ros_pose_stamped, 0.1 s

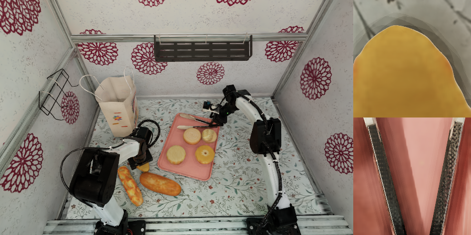R 518 -125 62, 9 53 -84, 98 -20 -2, 59. L 295 252 23, 20 11 -97, 46 -89 -1, 58. Camera -136 78 881, 64 -1 -77, -2 -100 -1
right_pose: {position: {x: 0.5181, y: -0.1252, z: 0.0616}, orientation: {x: -0.744, y: -0.606, z: -0.211, w: 0.187}}
right_gripper: {position: 0.0593}
left_pose: {position: {x: 0.2952, y: 0.2516, z: 0.0235}, orientation: {x: -0.965, y: -0.236, z: -0.112, w: 0.030}}
left_gripper: {position: 0.0582}

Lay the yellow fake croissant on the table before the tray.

right_pose: {position: {x: 0.4867, y: -0.1348, z: 0.1229}, orientation: {x: -0.743, y: -0.596, z: -0.245, w: 0.183}}
right_gripper: {position: 0.0598}
left_pose: {position: {x: 0.2949, y: 0.2516, z: 0.0267}, orientation: {x: -0.965, y: -0.236, z: -0.113, w: 0.030}}
left_gripper: {position: 0.0523}
